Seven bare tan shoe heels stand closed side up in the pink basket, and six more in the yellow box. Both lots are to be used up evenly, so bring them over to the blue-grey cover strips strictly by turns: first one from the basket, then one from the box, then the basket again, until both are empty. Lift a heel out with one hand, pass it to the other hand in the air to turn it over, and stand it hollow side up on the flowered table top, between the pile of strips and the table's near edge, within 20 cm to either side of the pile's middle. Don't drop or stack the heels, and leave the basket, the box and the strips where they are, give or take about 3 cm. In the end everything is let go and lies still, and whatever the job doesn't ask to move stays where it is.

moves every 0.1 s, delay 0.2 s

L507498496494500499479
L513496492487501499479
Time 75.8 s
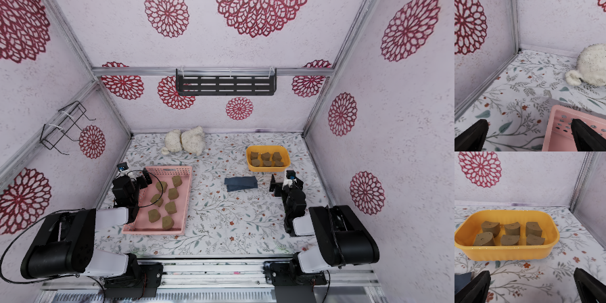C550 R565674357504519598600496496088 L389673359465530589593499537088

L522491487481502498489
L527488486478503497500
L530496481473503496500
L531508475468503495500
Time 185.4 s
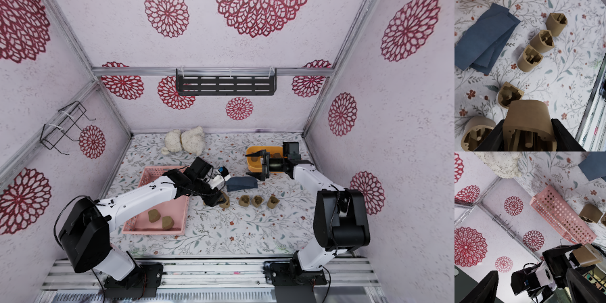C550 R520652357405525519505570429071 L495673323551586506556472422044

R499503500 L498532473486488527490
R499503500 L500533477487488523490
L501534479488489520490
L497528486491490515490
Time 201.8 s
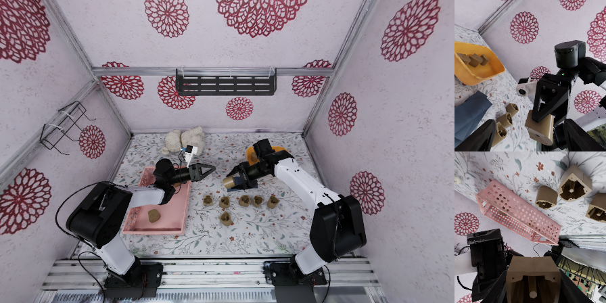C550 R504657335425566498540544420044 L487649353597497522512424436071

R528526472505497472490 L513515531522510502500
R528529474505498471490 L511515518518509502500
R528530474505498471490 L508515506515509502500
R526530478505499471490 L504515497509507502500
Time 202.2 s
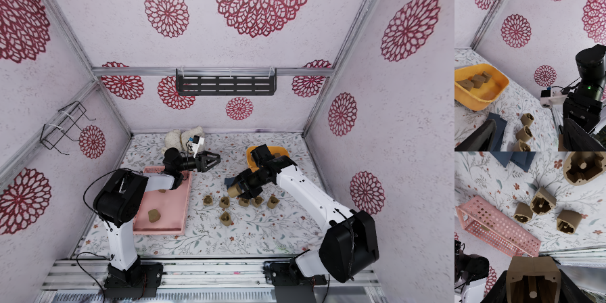C550 R509661327443582503552540425044 L492649364599493513507442419071

R525530481506500472490 L502516497504505502500
R524534483505500471490 L501518498499503502500
R523537484504501470490 L500519499497502503500
R519538488505501471490 L500519500496502503500
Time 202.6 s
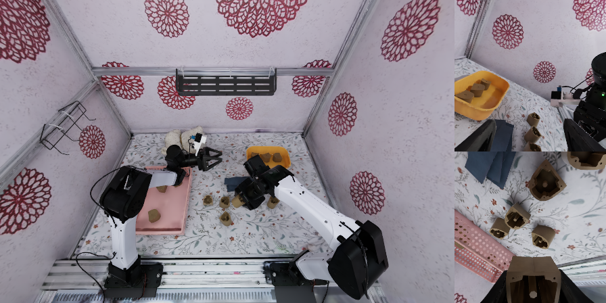C550 R513669320464593509564532430044 L493648363599492508503451413071

R517538490505502472490 L500519500496502503500
R514540493504502475490 L501518500495502502500
R512540495503502478490 L500514501496501502500
R511531498502502483490 L500507501497500501500
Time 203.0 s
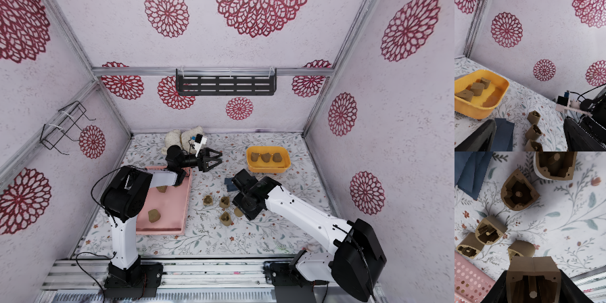C550 R515678315486598515571520432044 L493651363600494506502451413071

R510527499499502487490 L499500500
R510523500497501489490 L499498500
R510525498495501490490
R510523495495500491490
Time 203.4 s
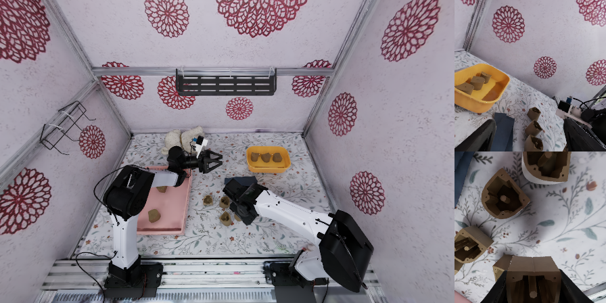C550 R515685315496599517572514432044 L493653363600495506503448414071

R509521494495499491490
R510519494495499491490
R510519494495499491490
R510518495495499492490
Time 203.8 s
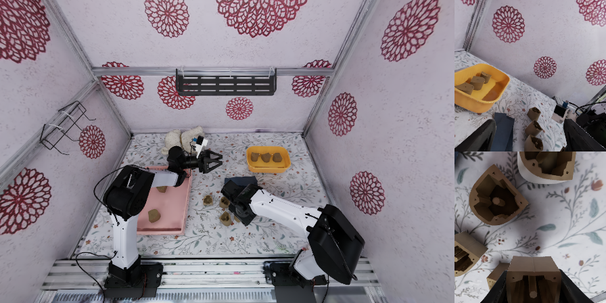C550 R514689315499599514572511431044 L493653363600495506503448414071

R509517495495499492490
R510515495496499492490
R510513495496499493490
R510510495497499493490
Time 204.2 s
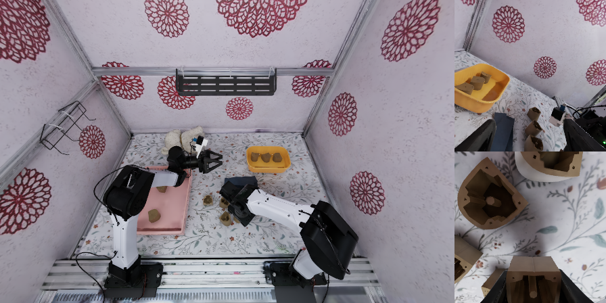C550 R514692315501599513572508431044 L493653363600495506503448414071

R511509494497499493490
R512509494496499493490
R512509494496499493490
R511508494496499494490 L499498500
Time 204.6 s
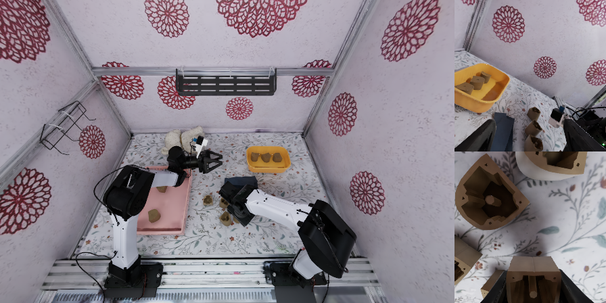C550 R514692315501599513572508431044 L493653363600495506503448415071

R509506495497500495490 L500498500
R507503496498499496490 L500498500
R505501497
R503501499
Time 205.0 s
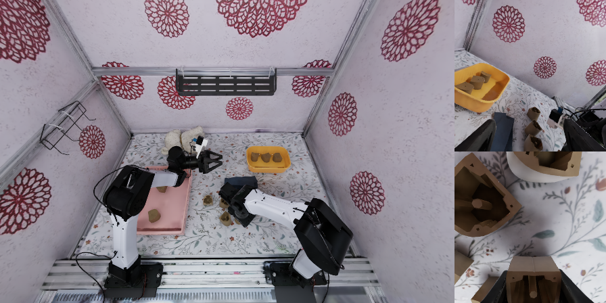C550 R516694314505599511572504431044 L493653363600495506503448415071

hold
hold
hold
hold
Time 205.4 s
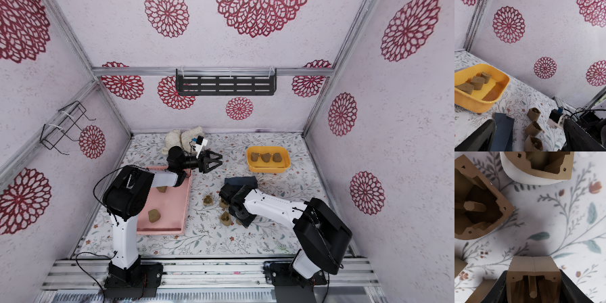C550 R516695314506599510573502431044 L493653363600495507503448415071

R501505499500500500507
R502510498499501499500
R503507497499501500516
R501500499500501501515
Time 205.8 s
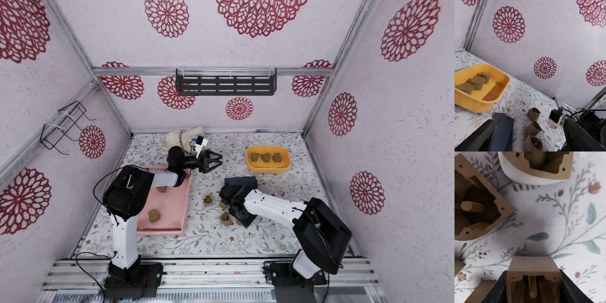C550 R517696313508599509573500432045 L493653363600495507503448415071

R500493502502501503510
R501489504503502503500
R499477507505501506500
R498467509507501508500
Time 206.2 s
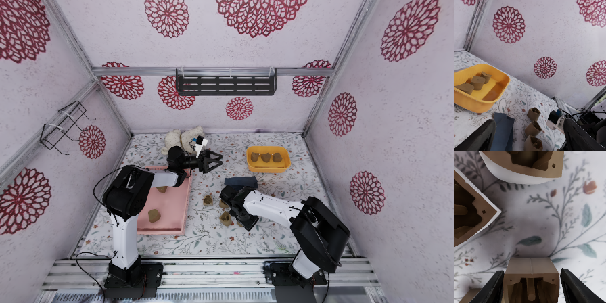C550 R518696312509599508573500431059 L493653363600495507503448415071

R500458509508501510500
R502454508509501510500
R504456514506498507500
R505460519503494504500
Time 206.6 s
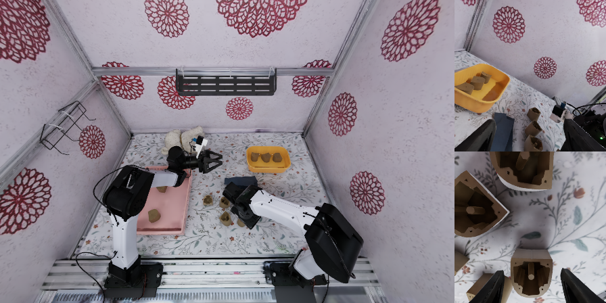C550 R519688314503599514572508431059 L493653363600495507503448415071

R507467530503490502500
R509474535503487502500
R506484525502489501500
R505488527502488501500
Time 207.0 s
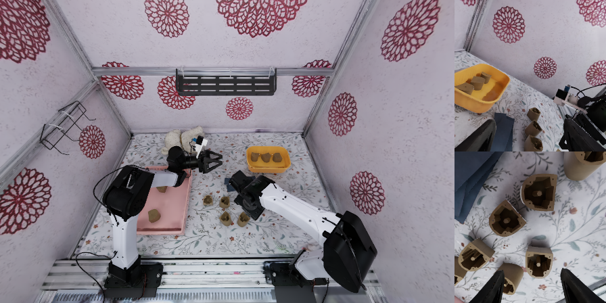C550 R523677322500598519575512435059 L493653363600495507503448414071

R504488532503487502500
R503488531504490503500
R505488535505488503500
R505488538505486502500
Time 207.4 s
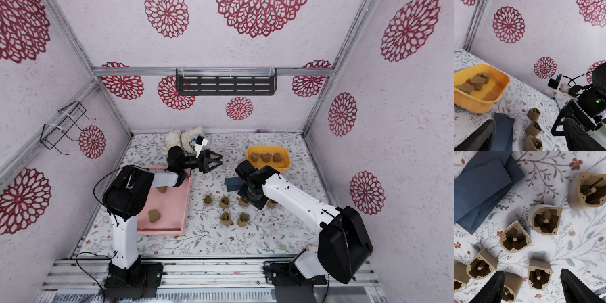C550 R527676330501598519581510442059 L493653363600495507503448414071

R501489533505489503500
R503490537505488503500
R504490538506487503500
R509490548506486502500
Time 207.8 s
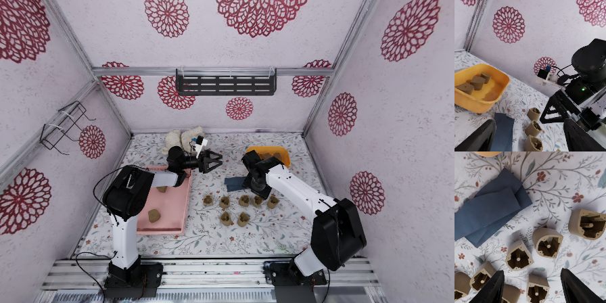C550 R531675338501598520587509451059 L493653363600495507503448414071

R510490551507485502500
R509491551507483502500
R509492551508483502500
R510493551508483502500
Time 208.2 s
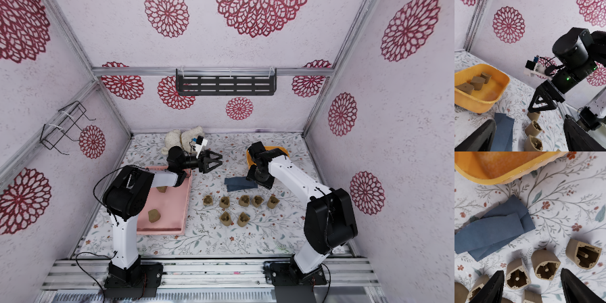C550 R537675351502598521592507461059 L493653363600495507503448414071

R510493552508483502500
R510494551507483501500
R511495550507483501500
R511496549507483501500
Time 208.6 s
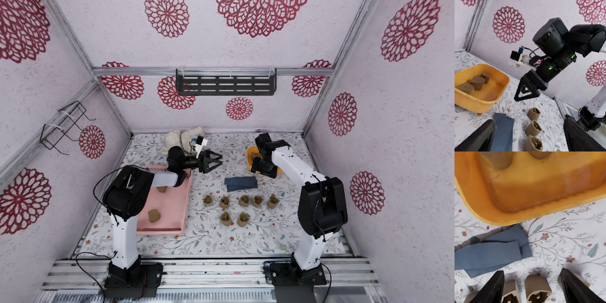C550 R543676366501597523597505476059 L493653363600495507503448414071

R512496548507483501500
R512497548507483501500
R512497548506484501500
R512499547506484501500
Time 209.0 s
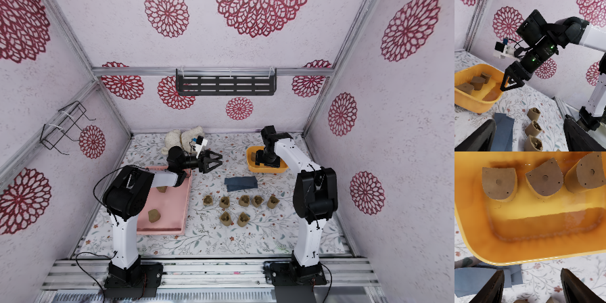C550 R548678378500597526599503488059 L493653363600495507503448414071

R512500544506485501500
R507499532505488502500
R505499528505489502500
R503498526505490503500
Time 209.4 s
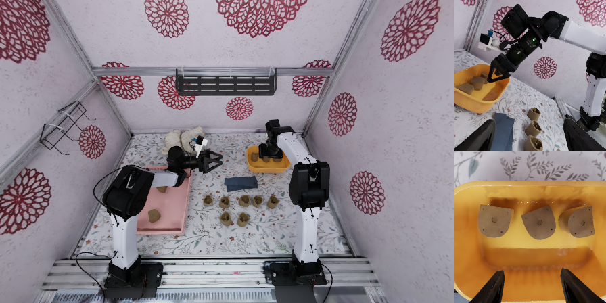C550 R553680390500596529600500501059 L493653363600495507503448414071

R502498527505491503500
R503498524505493503500
R502498520505494503500
R498499515504495503500
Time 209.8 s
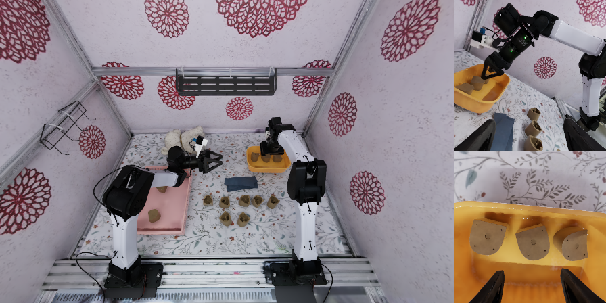C550 R555681396499595530600499509059 L493653363600495507503448414071

R496500512505496503500
R494501511505497504500
R494503511505497504500
R493503512505497504500
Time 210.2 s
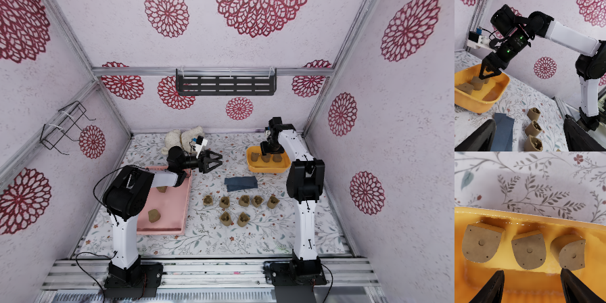C550 R556683397499596530599498512059 L493653363600495507503448414071

R493501513506498504500
R493500512506498504500
R493500511505499504500
R493497511505499504500
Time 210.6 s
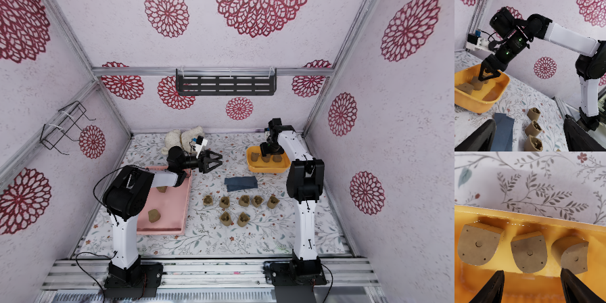C550 R556685397499595530599497513059 L493653363600495507503448414071

R493494512506499504500
R493494512506499504500
R494495510505499504500
R495496507503499503500
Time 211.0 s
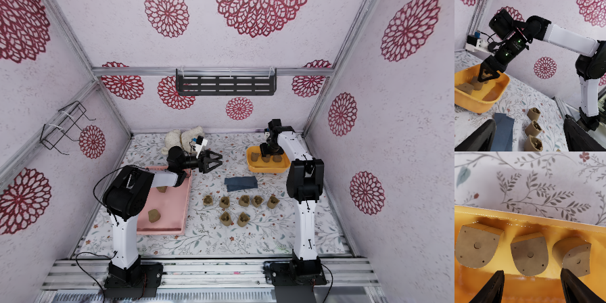C550 R556685398498595531599498514059 L493653363600495507503448414071

R497497504
R498498502
R499498501
R500498501
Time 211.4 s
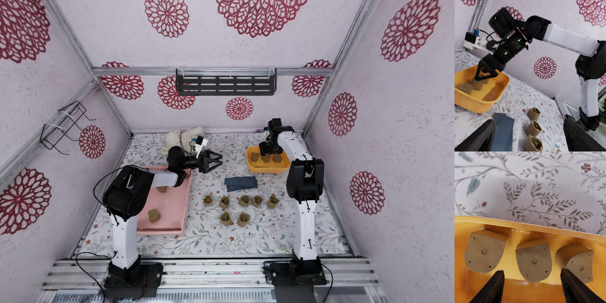C550 R554685400495594533599500515059 L493653363600495507503448414071

hold
hold
R502503500502501499500
R504507499503502498500
R504520498501503498500
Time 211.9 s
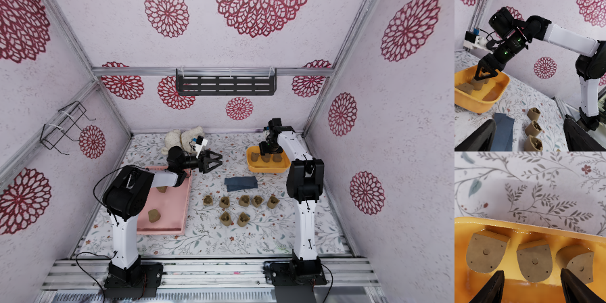C550 R554686400495594534599500515059 L493653363600495507503448414071

R504525498499503498500
R503520503501503499500
R503523503
R504527498498502498495
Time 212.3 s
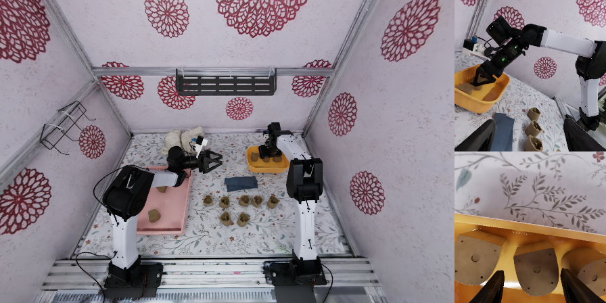C550 R554690400495594535599501514059 L493653363600495507503448414071

R504527496497502498495
R504520495497502498472
R504514495497502498475
R504506494498502498485
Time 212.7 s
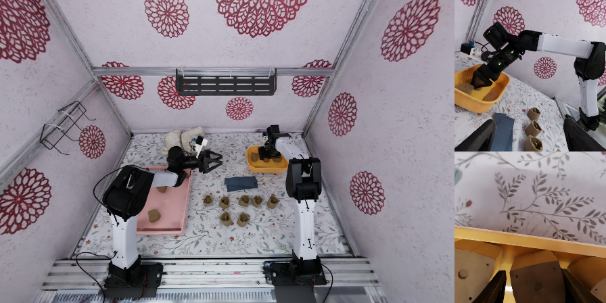C550 R554696401495594534599501514046 L493653363600495507503448414071

R504500492498502498485
R505490490498502498485
R505479487499502498490
R504464486501502499490
R502450486502501500490
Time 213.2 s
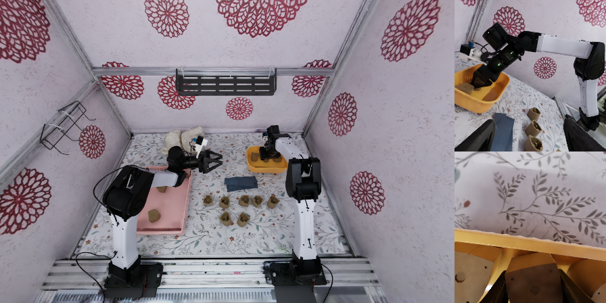C550 R554696400495594534599501514046 L493653363600495507503448414071

R501448490504501501490
R497456486498503507490
R492466481492505513490
R489466478488508520490
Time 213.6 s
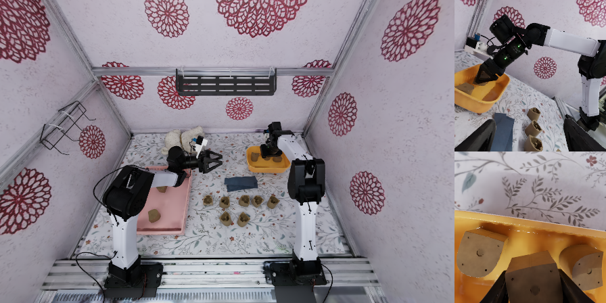C550 R554686398494593536599501514045 L493653363600495507503448414071

R489467476486510523490
R487472474485511524490
R483480472484511525490
R478481470484511525490
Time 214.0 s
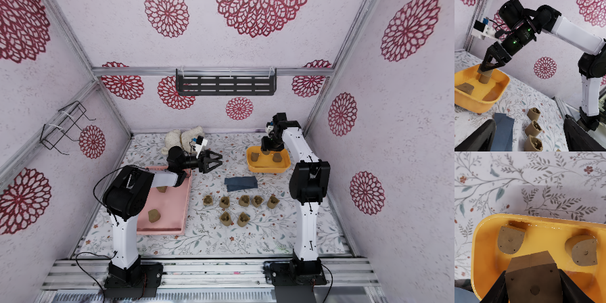C550 R551671397478592533598521507045 L493653363600495507503448414071

R476475472486511526490
R483477479490508519490
R483479478490509519490
R481480476489509521490
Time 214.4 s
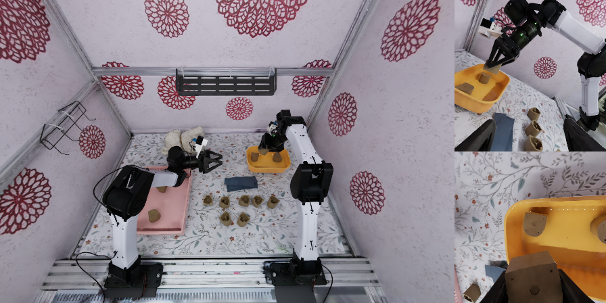C550 R545667391461589524591541494045 L493653363600495507503448414071

R473478474489509523490
R468472475490509525490
R467467477492509525490
R466464480494509526490
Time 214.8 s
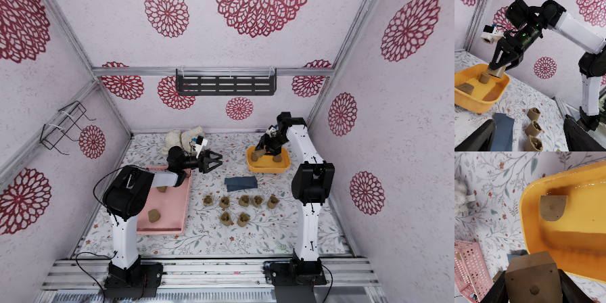C550 R539666385447583517581556480045 L493653363600495507503448414071

R467466480494510526490
R466468480493510527490
R465469481493509527490
R465469482493509527490
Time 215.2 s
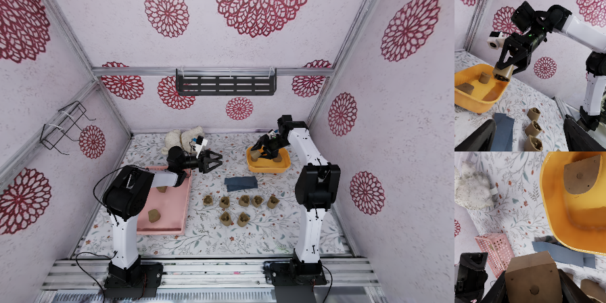C550 R531661379431571516564569466045 L493653363600495507503448414071

R465470481493509527490
R465471480492509527490
R466471482493509527490 L504501500
R468471485494509526490 L508502499498500500500
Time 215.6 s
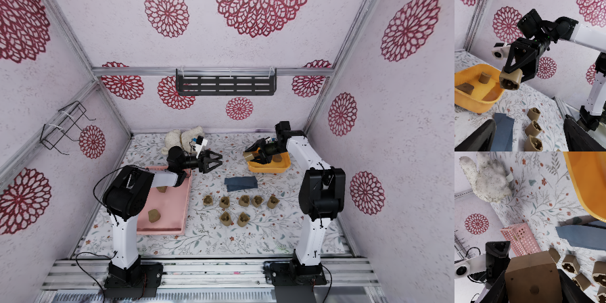C550 R522658372419556517542576451045 L493653363600495507503448414071

R477473491497507520490 L507502500
R479474493499506517490 L507501500
R482475495500505514490 L506501501
R482479491499504513490 L505501503
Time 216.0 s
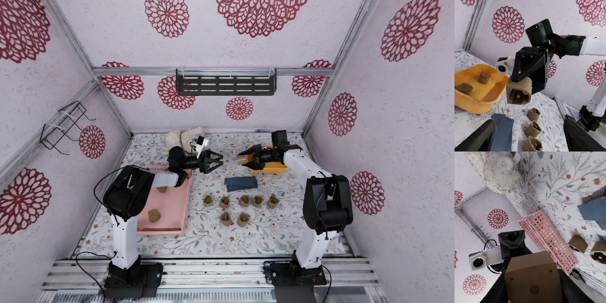C550 R514656368411541520523577441045 L494653363600494506502448414071

R484479492500503512490 L505502503
R489480494502502509490 L504501503
R492483495501502508490 L504501503
R492485496500502508490 L503501504500500500500
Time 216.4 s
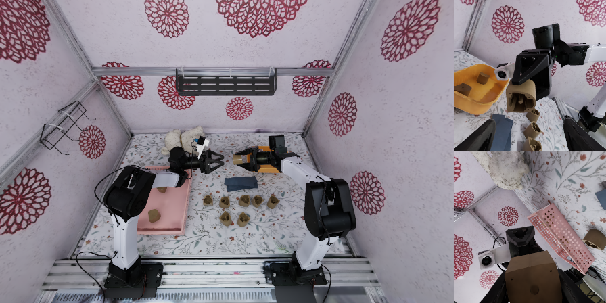C550 R510655366409534522512576436045 L495653362600494506503448415071

R491488494498503508490 L503500504
R490490493497503508490 L504500505
R491489494497503508490 L504501504
R494486496500502506490 L503503503
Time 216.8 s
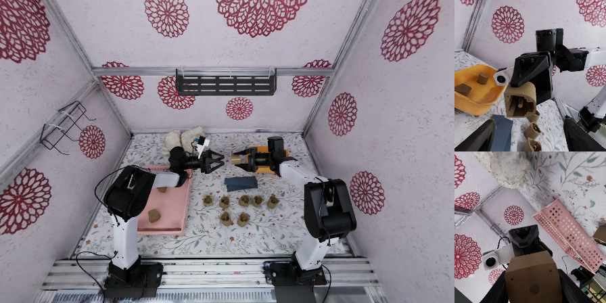C550 R507655366407530524506573432045 L495652363600494506503449414071

R497485497502501504490 L502506503
R498486497504501502490 L501506503
R499488496504500502490 L501505503
R499489495504500501490 L501506503
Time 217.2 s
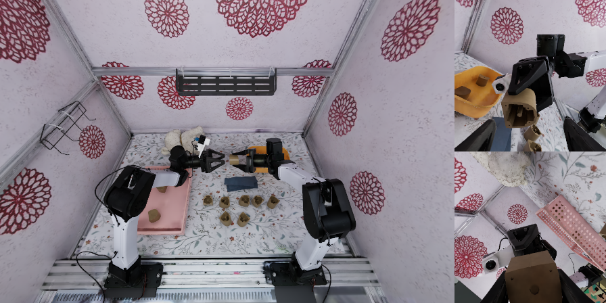C550 R506655366407527525502571429045 L496651363600494506502449414071

R499490495503500501490 L501506502
R499491495 L500504501
R499494497
R500498499
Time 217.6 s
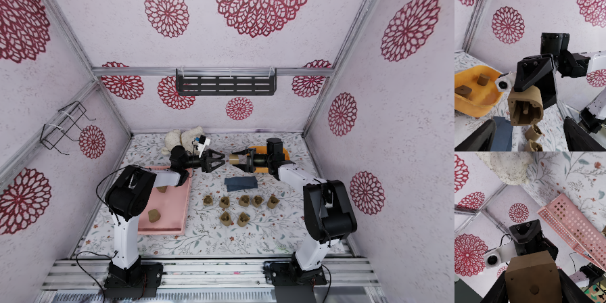C550 R506653365407525525501572431045 L496653364600494507503448415071

hold
hold
hold
hold
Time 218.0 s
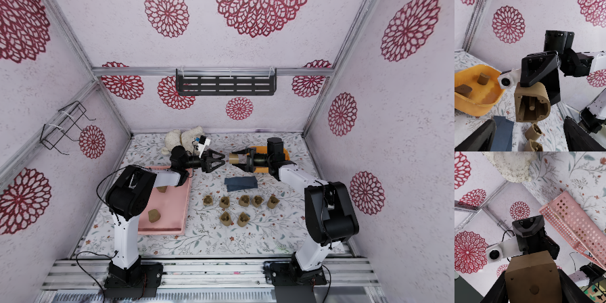C550 R506652365406525525501573432045 L496653364600494507503448415071

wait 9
L509499501500499500500
L518498501499498500500
L524497501
L526498500500499500500
L520501501
L515504503499500501500
L508506503498500501460
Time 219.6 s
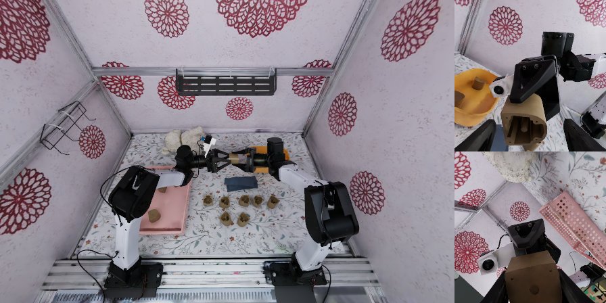C550 R506652365406525525501573432045 L504650363600493506502450414071

L504506504498499501460
L502506502499499501478
R501502502 L502504499499501501487
R501502502 L502504499499501501487
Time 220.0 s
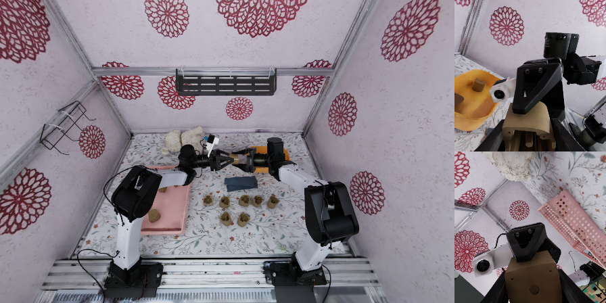C550 R506651364406524525501573432045 L506650364600494507503449414044

R501502501 L502504499499501501487
R503502500499500500527 L502504499
R506503499498500500527 L502504499
R512502496497499501519 L492508497496501504490
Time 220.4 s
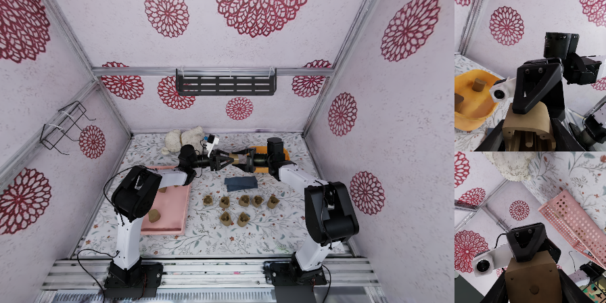C550 R506652365406525525501573431052 L506651364600494507503449414044

R516500493497498501500 L481510495494502506490
R523498490 L474511485494502511490
R525494485500498501500 L469509477495501515490
R513490475502494502500 L472505467498502520490
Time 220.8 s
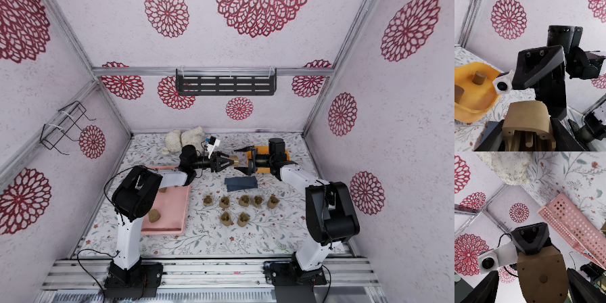C550 R510654364407527525500569428071 L504656363600501507506444418044

R499489465502491503500 L478505462500503523490
R488491463500486503500 L480508462501504525490
R486494465498483503500 L478513464500503527490
R488494473500484503500 L476520464499502529490
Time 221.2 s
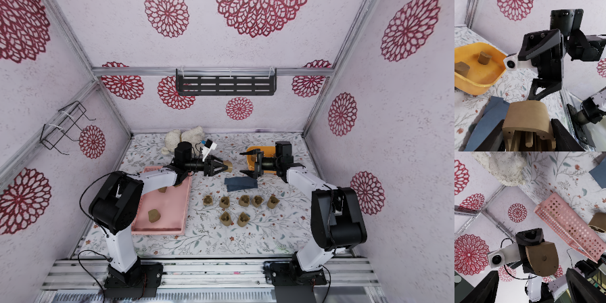C550 R514654358407527523502569428071 L497655354598520505516446417044

R492491479501486503500 L475519463499503529490
R496491487502490503500 L474517460499503529490
R497492491502492503500 L473516460499504529490
R497493494501494503500 L473515461499503529490
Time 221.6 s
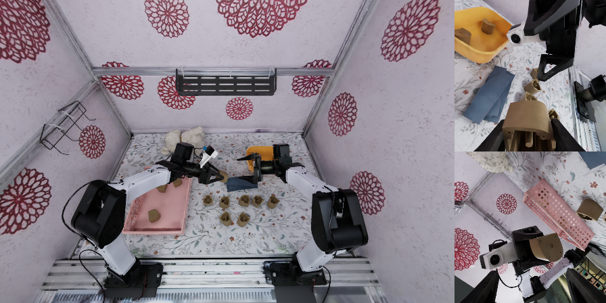C550 R512654353405528513510569428071 L492662344588547502528450418044

R497493495500495503500 L473513463500503528490
R497493497500496503500 L474512464500503527490
R497493497500496504500 L474511466501503526490
R497494498500497503500 L475511468501502526490
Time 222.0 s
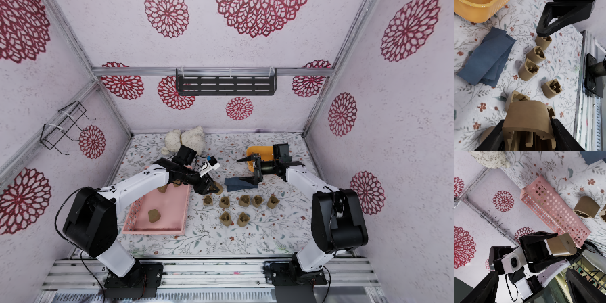C550 R511654351404528510512569428071 L486668333572570496537457417044

R498496498500498502500 L475511470501502526490
R499497500 L476515471501501526490
L477518472500501527490
L477522472499500526490
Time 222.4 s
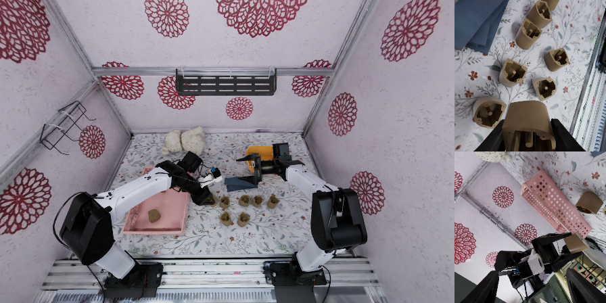C550 R511652351404525508512569429071 L482674323551586492542467416044

L476526471498499527490
L482530477498498523490
L486534482497497520490
L487529488497496515490
